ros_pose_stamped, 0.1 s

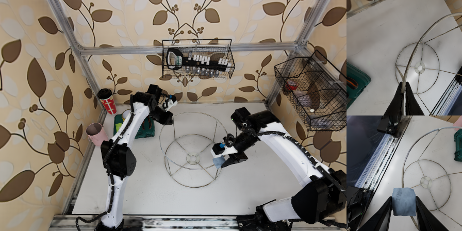R 202 -151 224, -14 59 -79, 96 27 3, 44. L 449 36 193, 14 -50 -85, -71 -65 27, 4. Camera -107 42 879, 66 -3 -75, -9 -100 -4
right_pose: {position: {x: 0.2018, y: -0.1509, z: 0.2236}, orientation: {x: -0.569, y: -0.757, z: -0.205, w: 0.246}}
right_gripper: {position: 0.0435}
left_pose: {position: {x: 0.4489, y: 0.0357, z: 0.1932}, orientation: {x: 0.894, y: -0.357, z: 0.163, w: 0.216}}
left_gripper: {position: 0.0040}

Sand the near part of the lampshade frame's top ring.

right_pose: {position: {x: 0.2147, y: -0.1475, z: 0.2275}, orientation: {x: -0.547, y: -0.771, z: -0.231, w: 0.232}}
right_gripper: {position: 0.0000}
left_pose: {position: {x: 0.4522, y: 0.0353, z: 0.1952}, orientation: {x: 0.894, y: -0.354, z: 0.169, w: 0.218}}
left_gripper: {position: 0.0000}
